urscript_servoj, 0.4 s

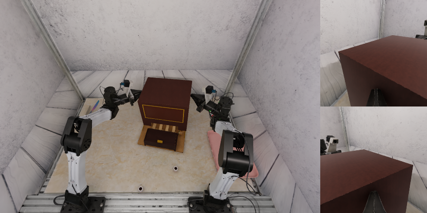R joints -11 101 62 48 -60 7, 478 -250 294, 66 75 6, 75 -66 -1, 0. L joints -13 125 91 39 51 -7, 540 44 264, 43 -90 4, -90 -43 6, 0. Camera -129 -73 881, 67 1 -74, 0 -100 -1
servoj([-0.1893, 1.7659, 1.0811, 0.8338, -1.0415, 0.1286]) # right
rq_move(255) # right
servoj([-0.2277, 2.1863, 1.5811, 0.6831, 0.8975, -0.1161]) # left
rq_move(255) # left

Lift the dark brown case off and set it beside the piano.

servoj([-0.1842, 1.6893, 1.3891, 0.3664, -1.0545, 0.1121]) # right
servoj([-0.2326, 2.1489, 1.9261, 0.2874, 0.9255, -0.1372]) # left
